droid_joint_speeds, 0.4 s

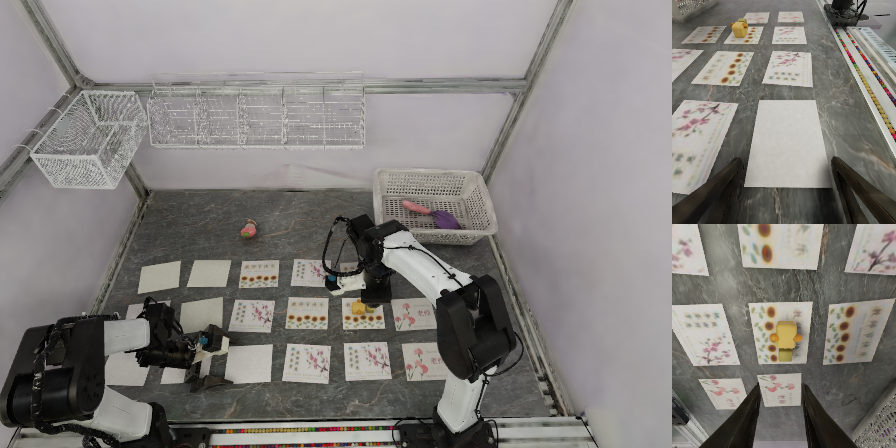R joints 25 104 81 -68 1 -64, 299 -162 91, 0 -1 -100, 100 0 0, 40. L joints 9 89 25 -34 55 100, 172 187 21, 4 -83 -55, -100 -4 0, 91. Camera -109 -56 883, 63 -2 -78, -2 -100 1

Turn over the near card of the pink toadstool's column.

[0.00, 0.00, 0.00, 0.00, 0.00, 0.00, 0.56, 0.00, 0.01, 0.00, 0.01, 0.00, 0.00, 0.00]
